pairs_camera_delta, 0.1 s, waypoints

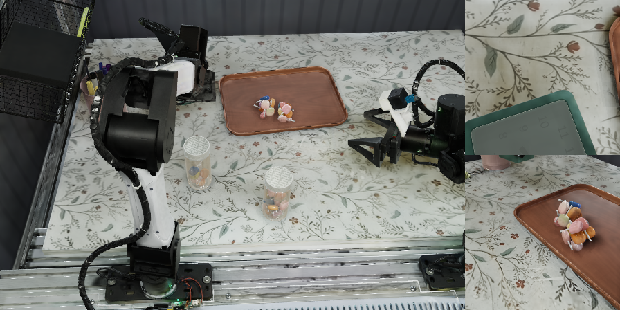R 276 -56 1013, -85 -23 47, 49 -67 56, 90. L -100 -150 1107, -7 -1 100, 100 -4 7, 67. Camera 861, 0 -64 -77

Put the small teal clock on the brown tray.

R: position x=+0 y=+0 z=+0 rotation rx=-0.3 ry=+0.3 rz=+0.1 | L: position x=+58 y=-57 z=+33 rotation rx=+3.5 ry=+25.3 rz=+26.8 grip=-41
